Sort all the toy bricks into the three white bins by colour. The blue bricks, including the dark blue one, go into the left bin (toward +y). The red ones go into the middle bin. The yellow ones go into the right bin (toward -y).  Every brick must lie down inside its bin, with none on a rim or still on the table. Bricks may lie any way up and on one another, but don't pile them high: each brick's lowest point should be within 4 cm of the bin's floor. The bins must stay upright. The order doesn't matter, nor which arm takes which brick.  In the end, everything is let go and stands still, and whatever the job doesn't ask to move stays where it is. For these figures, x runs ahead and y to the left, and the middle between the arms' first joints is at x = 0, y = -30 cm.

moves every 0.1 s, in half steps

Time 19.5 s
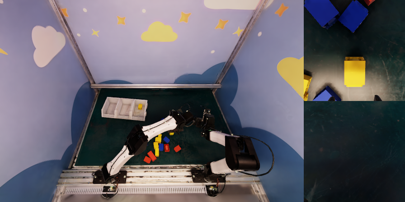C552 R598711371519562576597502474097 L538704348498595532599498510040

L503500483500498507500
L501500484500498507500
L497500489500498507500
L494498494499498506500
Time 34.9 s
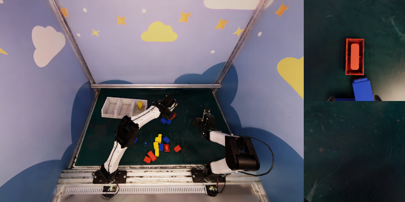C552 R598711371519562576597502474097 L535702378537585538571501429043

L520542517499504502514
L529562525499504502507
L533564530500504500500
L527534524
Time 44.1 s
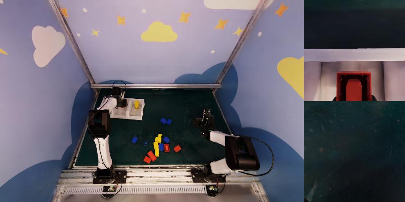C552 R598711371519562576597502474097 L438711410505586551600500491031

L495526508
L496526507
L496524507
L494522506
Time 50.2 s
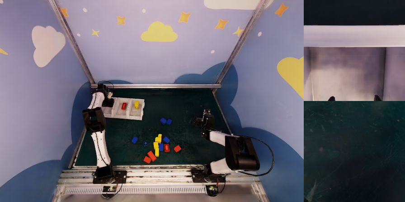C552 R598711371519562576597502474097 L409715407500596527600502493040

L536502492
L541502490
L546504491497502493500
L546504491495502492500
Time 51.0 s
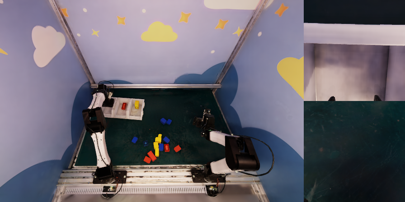C552 R598711371519562576597502474097 L409715407496596529600506495039

L547506489495506490500
L544506490495504490500
L534508491495504490500
L520508491495502492500
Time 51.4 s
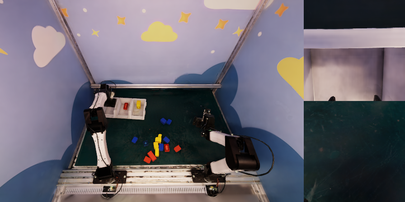C552 R598711371519562576597502474097 L414714407499596529600503493039

L507508493497502493500
L500508493
L500508493
L491482492498500496514
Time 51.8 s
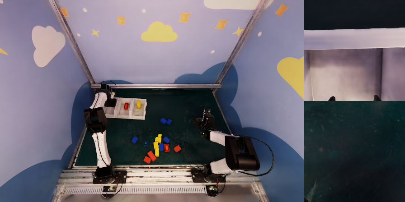C552 R598711371519562576597502474097 L415714407500596529600502493042

L480458490498500496514
L482418484497500498508
L475380487
L478374479
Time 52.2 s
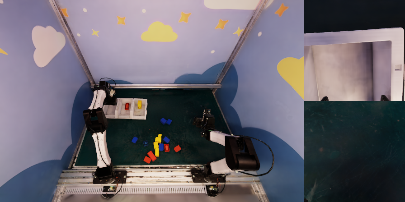C552 R598711371519562576597502474097 L418704406505596527600497491053

L480388464502496508500
L491428447497492508500
L496450446499490509500
L501472449504486509500
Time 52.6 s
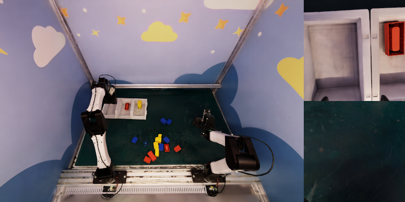C552 R598711371519562576597502474097 L423694397507597524600495491053

L501484456505484510500
L501490465510482514500
L501488472514482516500
L502490471515480517500
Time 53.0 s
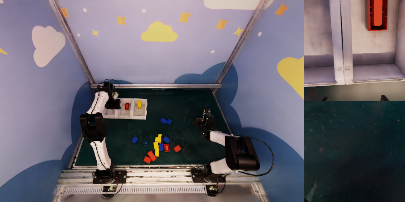C552 R598711371519562576597502474097 L432696385507598520600494495053

L504488472518478516500
L505490473518478516500
L505490473518478516500
L506492475517476515500
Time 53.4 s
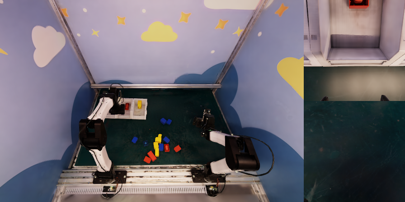C552 R598711371519562576597502474097 L442697375505598521600495499053

L507494474517476515500
L509496475517476515500
L510496473517476515500
L510496473517474515500
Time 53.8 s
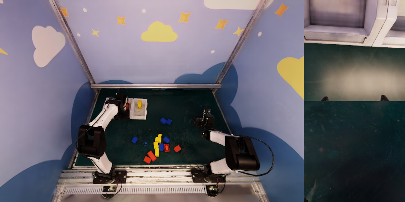C552 R598711371519562576597502474097 L451699364503598522600496504053

L511496474516474512500
L511498474516474512500
L513498475516474512500
L513500475515474514500
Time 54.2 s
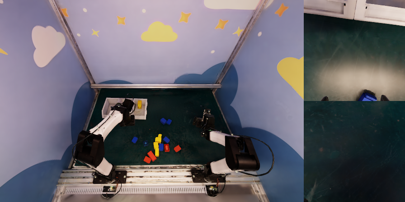C552 R598711371519562576597502474097 L460700354501598522600497509053

L515500476516472512500
L515500476518472513500
L518500476518472513500
L519500477518472513500
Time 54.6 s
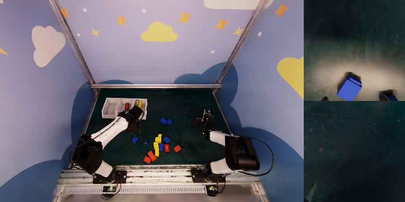C552 R598711371519562576597502474097 L470702343499597523599498514053

L518500478517472511500
L518502476516470512500
L518502476516470512500
L520502475516470512500
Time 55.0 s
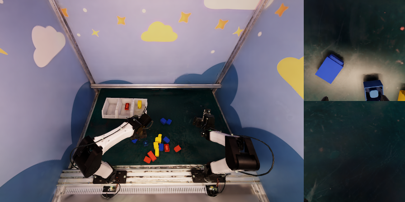C552 R598711371519562576597502474097 L479704334497597524598498519053

L519504474516470512500
L499502494516474512500
L497504498513476513500
L496506502513476513500
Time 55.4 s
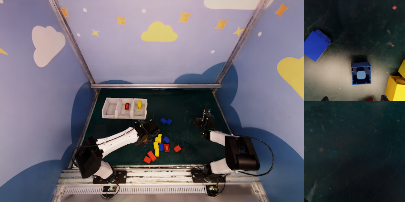C552 R598711371519562576597502474097 L486704326496597524597497526053

L500508500514478516500
L496506510512484515500
L492504516513484513500
L493500522516484512500
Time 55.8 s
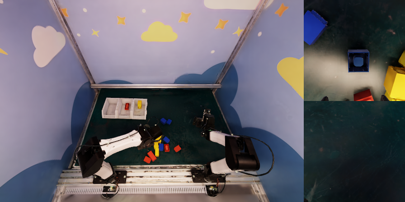C552 R598711371519562576597502474097 L489706321494597524595499530053

L495500523516486512500
L497500524515488514500
L495498527514488511500
L495494530517490511500
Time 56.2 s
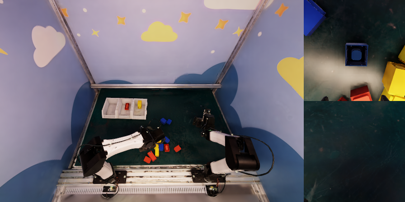C552 R598711371519562576597502474097 L491707318493597524595499533053

L496494528517490511500
L498494529516492512500
L495494535514492511500
L490494539514492511500
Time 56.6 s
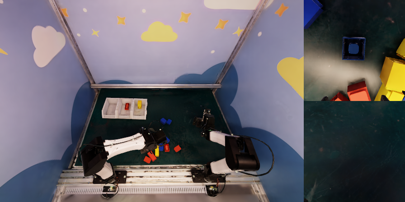C552 R598711371519562576597502474097 L492707317493597524594499534053

L486492541514492511500
L486492541514494511500
L486494541514494511500
L486494541514494511500
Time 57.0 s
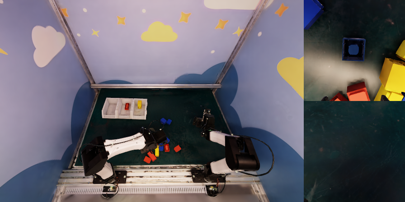C552 R598711371519562576597502474097 L492707317492597525594499535053

L488494535514496511500
L487494528512498507500
L490496520508498505500
L493498512505500503500
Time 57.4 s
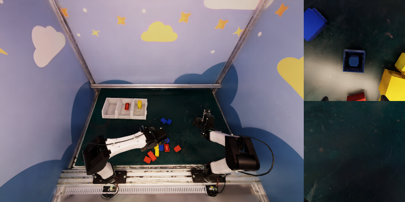C552 R598711371519562576597502474097 L491706321488595529593501536053

L497498505
hold
hold
hold
